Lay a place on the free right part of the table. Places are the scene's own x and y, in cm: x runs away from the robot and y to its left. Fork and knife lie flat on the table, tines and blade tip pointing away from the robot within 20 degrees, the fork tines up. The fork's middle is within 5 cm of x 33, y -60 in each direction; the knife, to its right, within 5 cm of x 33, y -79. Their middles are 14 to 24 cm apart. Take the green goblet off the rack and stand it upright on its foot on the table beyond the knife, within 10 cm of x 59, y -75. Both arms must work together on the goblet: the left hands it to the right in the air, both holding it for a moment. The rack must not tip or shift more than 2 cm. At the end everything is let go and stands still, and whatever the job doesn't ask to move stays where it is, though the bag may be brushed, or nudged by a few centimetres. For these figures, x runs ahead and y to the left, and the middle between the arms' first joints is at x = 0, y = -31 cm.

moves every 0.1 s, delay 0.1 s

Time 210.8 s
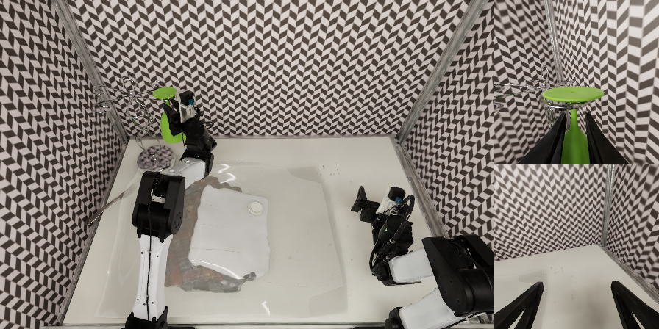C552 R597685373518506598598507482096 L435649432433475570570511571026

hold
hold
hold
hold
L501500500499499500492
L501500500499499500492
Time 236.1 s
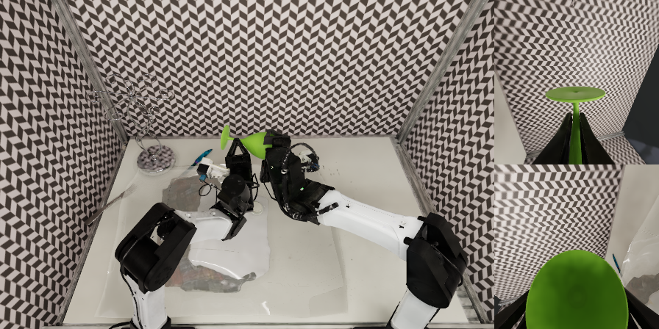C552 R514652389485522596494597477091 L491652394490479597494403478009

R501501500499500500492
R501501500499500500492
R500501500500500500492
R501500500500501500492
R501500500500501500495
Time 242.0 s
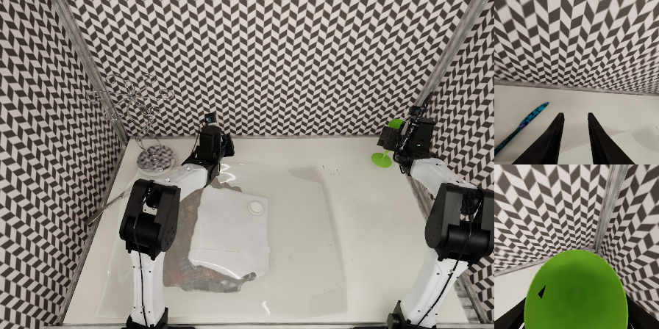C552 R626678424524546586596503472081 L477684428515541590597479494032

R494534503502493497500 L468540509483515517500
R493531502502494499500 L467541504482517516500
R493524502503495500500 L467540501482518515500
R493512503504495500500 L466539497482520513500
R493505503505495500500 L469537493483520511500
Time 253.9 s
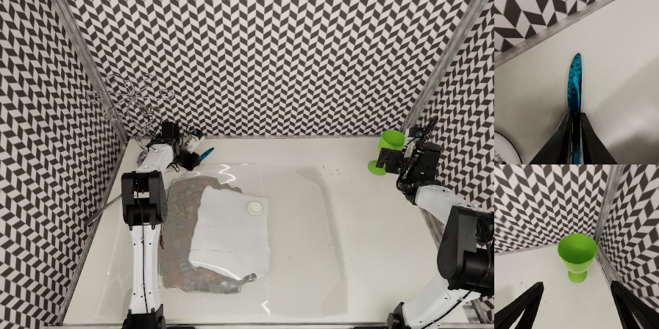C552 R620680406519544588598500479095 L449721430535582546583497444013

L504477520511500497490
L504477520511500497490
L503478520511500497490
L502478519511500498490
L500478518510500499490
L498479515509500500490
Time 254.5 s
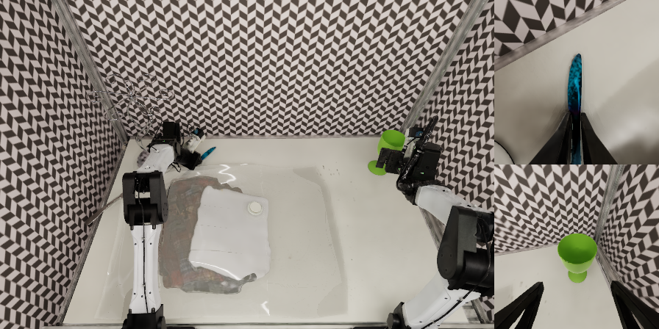C552 R620680406519544588598500479095 L451721432537580548582495444013

L496481513508500501490
L495484509506499501490
L495488505504499501490
L495490503
L496491501
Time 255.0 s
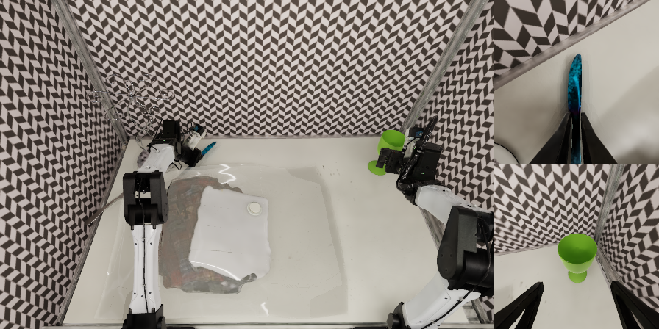C552 R620680406519544588598500479095 L452718435538576552582498443013

L497491500
L498492500
L498492500
L498492500
L499492500
L499493500
L499496499
L499501499
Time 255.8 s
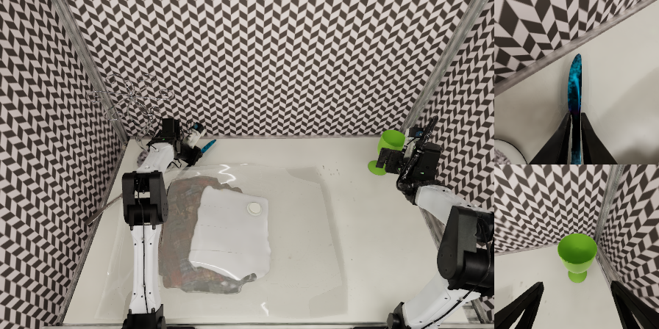C552 R620680406519544588598500479095 L452716435538575554582499443013

L499502499
L499502499
L499502499
L500502498
L500502498
L500501499
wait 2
L503498502501501499490
L505496505503501498490
R499500500 L512490511508501495490
R497500500 L518484518512502492490
R485498501502498506500 L525477524516502489490
R474496502504496511500 L531472528519503488490
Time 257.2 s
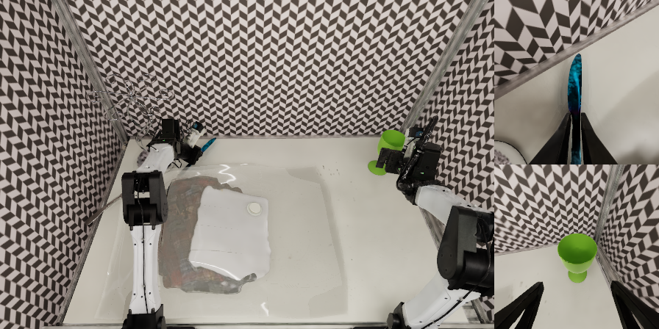C552 R620680406519544588598501479095 L452715437539572557583499444013

R461493502506494516495 L536470526520504487490
R450491502507492519495 L538468524520504486490
R455491500507493517494 L532471520517504488490
R455489497507493518492 L530466519516503488490
R455485495508493519493 L531462517516502488490
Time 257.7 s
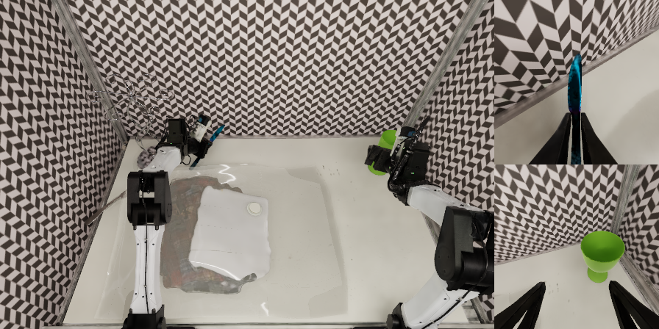C552 R608680408507542591597519484088 L462707444548555568582499443012

R461483495508494517500 L528468513513502489490
R457480493508492518495 L531464510510503489490
R455478492508492519495 L533459507508503488490
R461480492507493516500 L528462506507503489490
R458480490506492517495 L529453504504503489490
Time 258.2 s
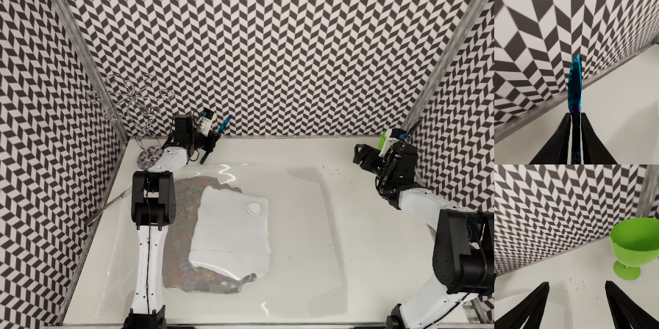C552 R594678408492537593591540492080 L471700447554544571581493442012

R458480488505491519495 L530447502502503488490
R463481488505492517500 L527450500501503489490
R458480485504491518495 L530453494495503487490
R456480484504490519495 L532459489490503486490
R462481484504491516500 L527470489490502488490
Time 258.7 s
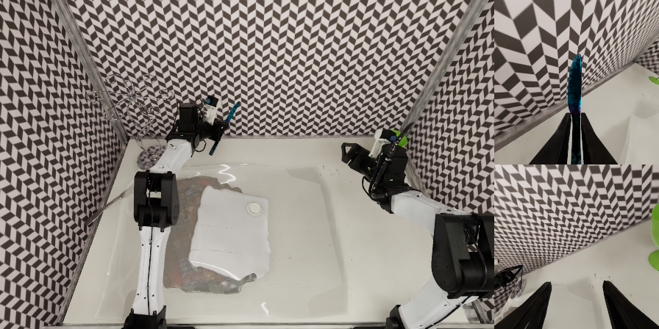C552 R580676406477532592582558500072 L480685447560538570579482442012

R460481482503491518494 L527476485489501485490
R459480480502490519495 L527479483489499482490
R464481482502491516500 L522485486491499484490
R462480479502490517494 L524485485492498483490
R461480477501489519495 L525484485493498481490
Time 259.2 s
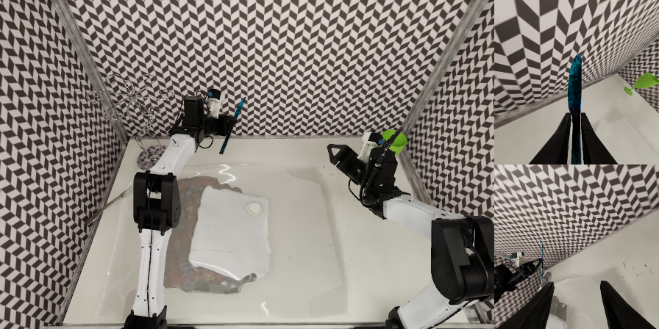C552 R566673402463526589567574507065 L487676441565538566576461448012

R467483478501490516500 L522486488495498483490
R464481476500489517495 L523480487496498481490
R463480473499489518495 L524477485497498479490
R468481475500490515500 L520479486498499482490
R466481472499489516494 L521477484498499481490
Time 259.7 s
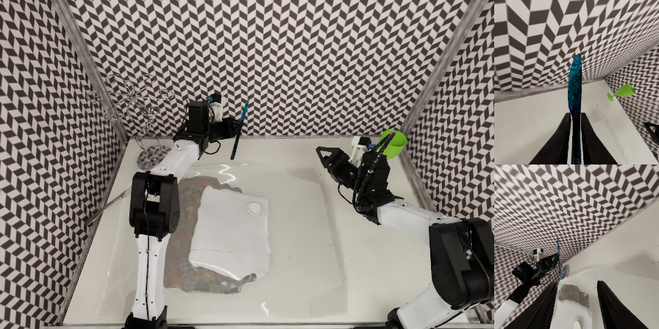C552 R553670396449520584550586510057 L493674433568534565569440459012

R465481471498488517495 L522476481497499480490
R471483473498489514500 L519480484497499483490
R468482470498488515495 L520479481497500482490
R468481467497487516495 L520479478496500480490
R473483470497489514500 L516484481497500483490
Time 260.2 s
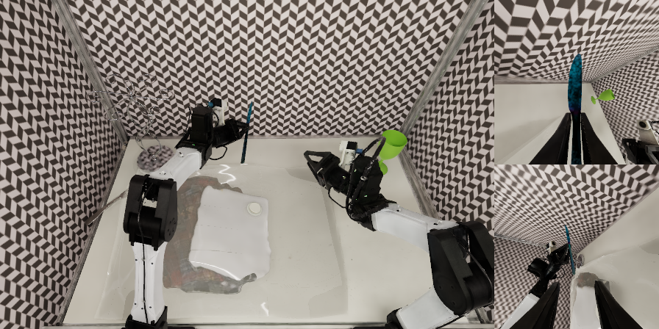C552 R542667389436514576532594510049 L498670425572527564557424468012

R471483466496487515494 L517482478496501482490
R471482464495487516495 L518480475496501480490
R476484468496488513500 L515484478496501483490
R474483465496487513495 L517482474496502481490
R474482463495486514495 L517481470494502479490
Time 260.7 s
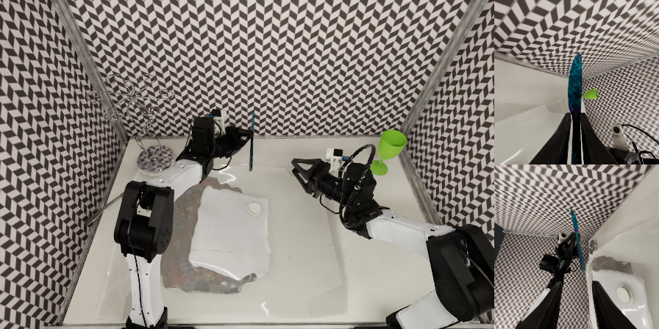C552 R531665380425509565515599504042 L502667415575520563541411479012

R476484464495487513495 L516484462492502477490
R481485469497489511500 L516483463492503477490
R490487477499493508500 L513482472495503481490
R495488483501496505500 L511483478497502483490
R497489486502497503500 L508487481497502486490
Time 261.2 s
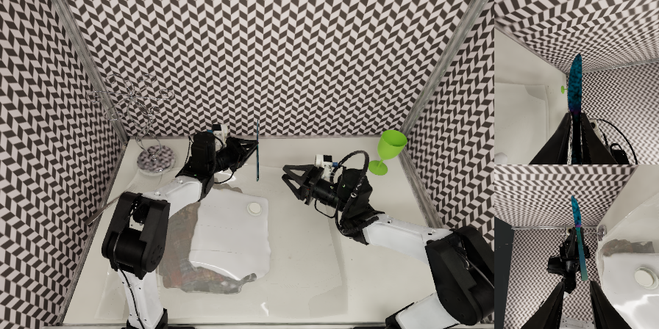C552 R524663373418504556502600497037 L505664401579512560520402493012

R498490488503497502500 L508490481497502488490
R498491489503497502500 L508491484498502489490
R498492489504497501500 L507492487500502491490
R498492489504498501500 L507493491501502493490
R499493491503498501500 L506494492501502494490
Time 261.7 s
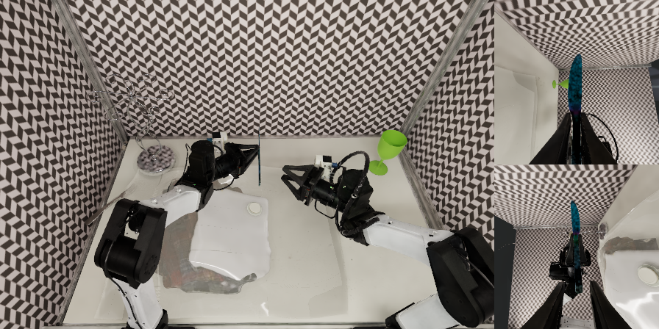C552 R523662372417502555500600496037 L506662394580507559509400500012

R499495494503499501500 L506495491500502494490
R500498498 L506495490500502494490
L506495490500502494490
L506496493502502495490
L506496496502502497490
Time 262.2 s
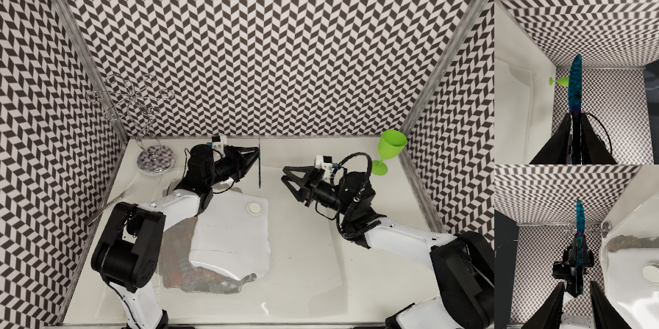C552 R523660370416500554499600499037 L506661391581505559503400503012

L505497498503502498490
L505497499503502498490
L505497499503502498490
L505497499503502498490
L505499499
